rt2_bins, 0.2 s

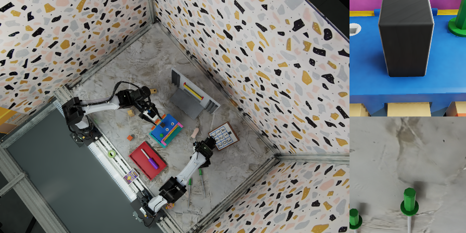R 359 -313 77, -21 -36 -91, 87 -50 -1, 35. L 339 33 185, 10 -90 -42, -99 -12 1, 40. Camera 289 -169 1508, 10 12 -99, 76 -65 0

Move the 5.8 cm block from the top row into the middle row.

0 128 128 128 128 128 128 157 128 128 127 128 128 128 255
